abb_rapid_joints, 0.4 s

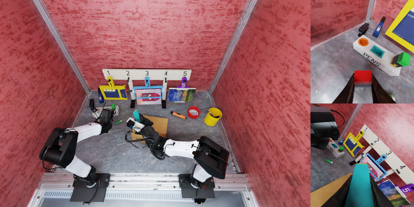R joints 61 89 43 41 33 -37, 293 37 235, 89 46 -7, 39 -65 65, 33. L joints -14 91 42 -2 -40 -47, 374 321 86, 62 51 -59, 69 -72 11, 34. Camera -125 -63 881, 63 0 -77, 1 -100 0
T_ROB_R: MoveAbsJ [61.3,88.5,42.7,41.3,33.5,-36.9], vmax, fine, tool0;
T_ROB_R: g_MoveTo 33.4;
T_ROB_L: MoveAbsJ [-14.0,91.3,42.4,-1.6,-40.1,-47.1], vmax, fine, tool0;
T_ROB_L: g_MoveTo 33.6;

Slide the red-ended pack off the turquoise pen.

T_ROB_R: g_MoveTo 0.0;
T_ROB_L: MoveAbsJ [-12.6,116.2,36.1,45.2,-70.9,-36.7], vmax, fine, tool0;
T_ROB_L: g_MoveTo 0.0;
